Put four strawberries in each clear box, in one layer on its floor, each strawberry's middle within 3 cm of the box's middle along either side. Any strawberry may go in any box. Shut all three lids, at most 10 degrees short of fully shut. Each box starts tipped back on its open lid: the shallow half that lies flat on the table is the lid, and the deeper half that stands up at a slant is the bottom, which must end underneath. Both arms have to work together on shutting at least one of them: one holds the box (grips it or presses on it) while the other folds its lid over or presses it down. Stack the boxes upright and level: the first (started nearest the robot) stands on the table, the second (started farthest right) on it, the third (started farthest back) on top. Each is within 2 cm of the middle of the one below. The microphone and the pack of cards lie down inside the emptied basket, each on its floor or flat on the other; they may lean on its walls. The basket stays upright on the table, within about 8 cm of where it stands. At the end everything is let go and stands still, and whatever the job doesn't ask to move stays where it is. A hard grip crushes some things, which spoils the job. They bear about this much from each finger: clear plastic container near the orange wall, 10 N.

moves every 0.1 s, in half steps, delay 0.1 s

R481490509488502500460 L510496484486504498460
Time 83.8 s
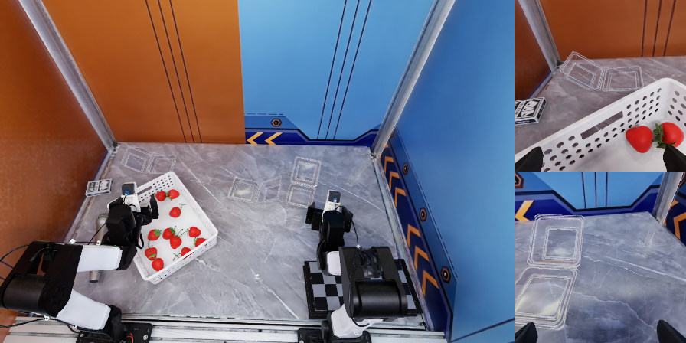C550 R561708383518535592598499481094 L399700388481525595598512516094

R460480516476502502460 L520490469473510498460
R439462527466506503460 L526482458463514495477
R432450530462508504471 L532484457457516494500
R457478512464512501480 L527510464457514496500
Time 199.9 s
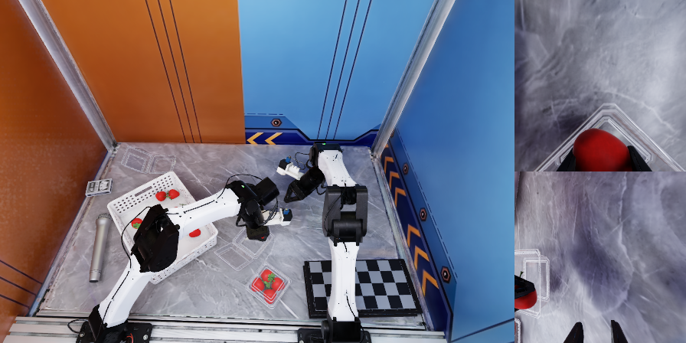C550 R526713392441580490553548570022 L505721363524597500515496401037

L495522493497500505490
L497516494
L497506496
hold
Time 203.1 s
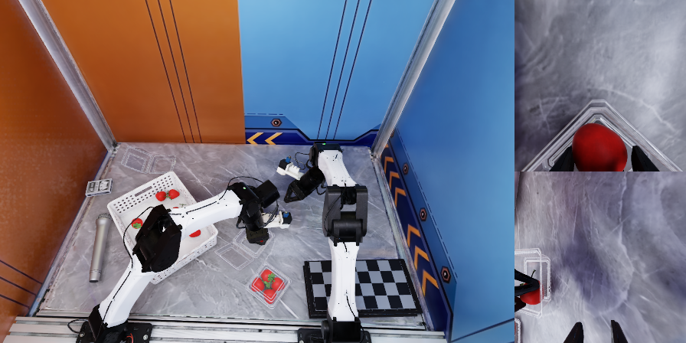C550 R526713392441580490553548570022 L504723361521598498515494401045

L490380503506484497500
L482356501508478497500
L454370491506476499500
L428398478502478502500
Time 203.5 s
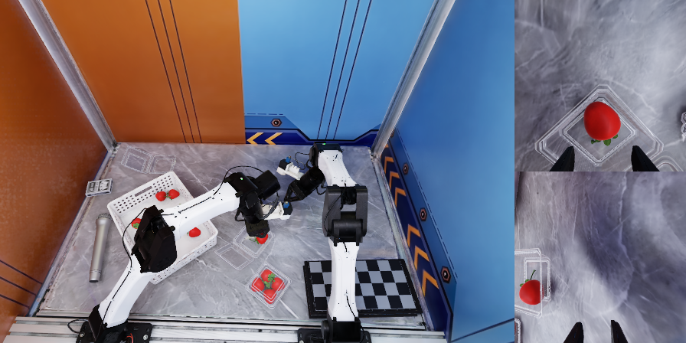C550 R526713392441580490553548570022 L504709363522598501521496402045

L413432472499480506500
L408464477497480508500
L409484483499480508500
L407492483499482508500
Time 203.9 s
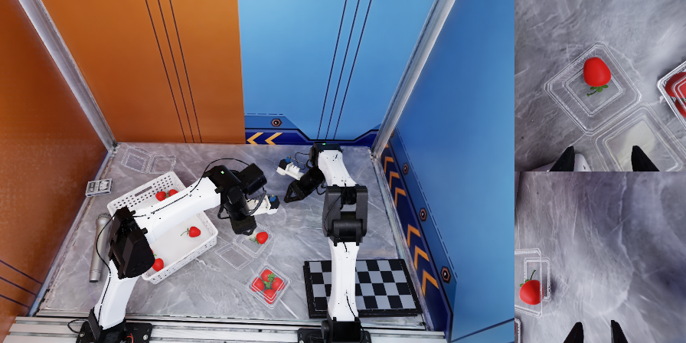C550 R526713392441580490553548570022 L491699357518598502530496405045

L439488495502488502500
L445482498506488499500
L439484495506488499500
L419488486502486502500
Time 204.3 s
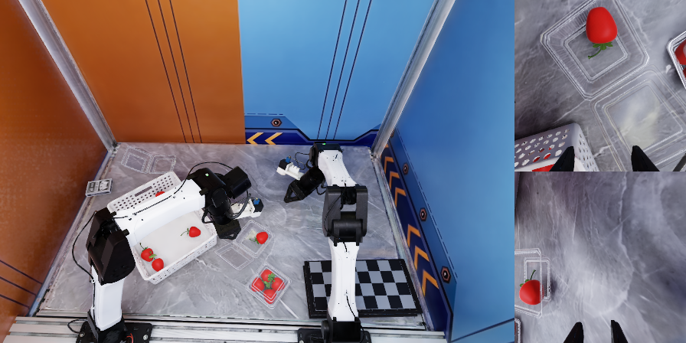C550 R526713392441580490553548570022 L479699354513599501536496407045

L441484495504488499500
L443484496504488499500
L438490491504488501500
L418496482501488504500
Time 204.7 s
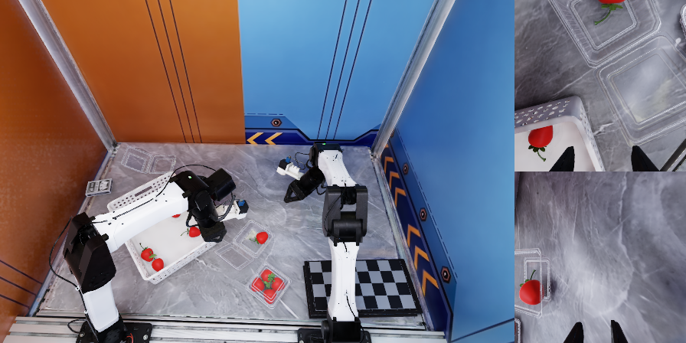C550 R526713392441580490553548570022 L469698351511599501542496409045

L438490491502490502500
L440488493504490501500
L433492488503490504500
L414498478499488506500
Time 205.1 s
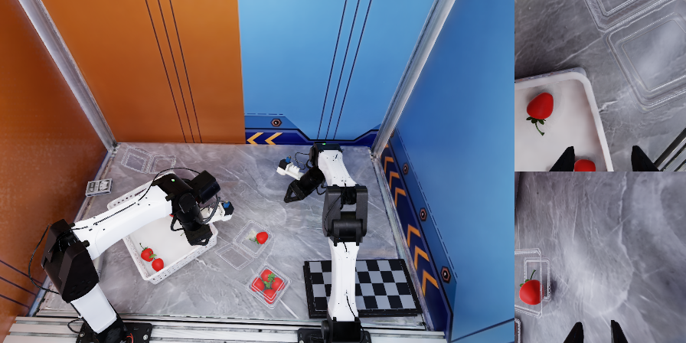C550 R526713392441580490553548570022 L458698349509600501547497412045

L435494487501492504500
L435492485501494504500
L430496480499494506500
L411500473497490508500
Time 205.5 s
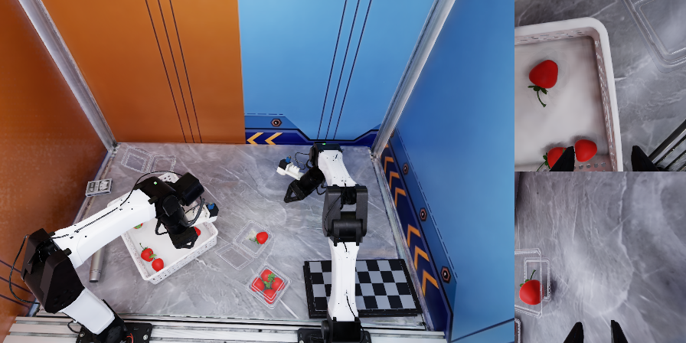C550 R526713392441580490553548570022 L447698346507600501553498415045

L434496479499494506500
L434496479499496506500
L428500478499496506500
L409504471495492509500
